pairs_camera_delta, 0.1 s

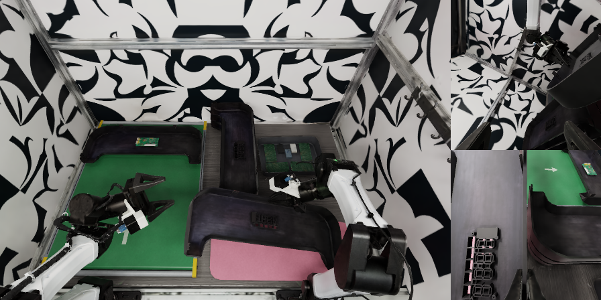R 146 153 795, -82 31 49, 2 -83 56, 4. L -161 112 688, 96 -26 4, 22 86 46, 72. Camera 911, 1 -61 -79

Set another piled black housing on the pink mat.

R: position x=+3 y=+7 z=+3 rotation rx=-0.2 ry=+0.6 rz=-1.0 grip=-4 | L: position x=+0 y=+0 z=+0 rotation rx=+0.1 ry=-0.1 rz=+0.0 grip=-1
